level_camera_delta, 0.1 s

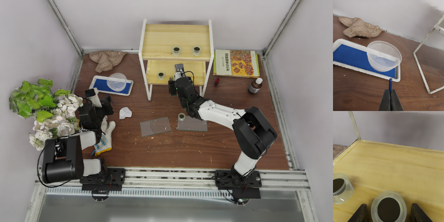R 35 772 569, -19 37 91, 98 -1 21, 58. L -305 839 505, 19 31 93, 94 -33 -8, 2. Camera 949, -2 89 46, 100 2 0

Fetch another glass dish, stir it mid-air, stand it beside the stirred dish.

R499498501501500500501 L500500500500500500498
